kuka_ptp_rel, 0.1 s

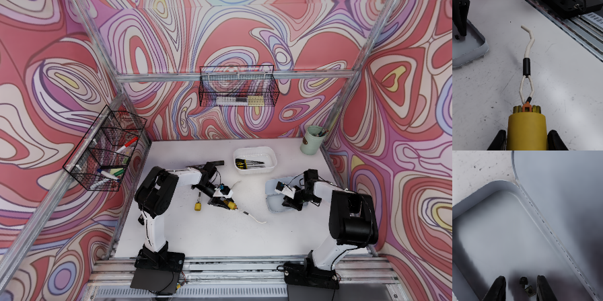R joints -3 98 50 -33 -28 -71, 305 -241 25, 16 46 -87, 94 -34 0, 26. L joints -24 112 64 -39 62 87, 244 31 77, -33 -82 -47, -92 39 -2, 31. Camera -134 -10 897, 65 8 -75, 9 -100 -3

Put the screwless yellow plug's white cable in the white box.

R: PTP_REL {A1 0.31, A2 -0.90, A3 0.72, A4 -2.13, A5 0.25, A6 0.40}
R: GRIP(26.1)
L: GRIP(0.0)
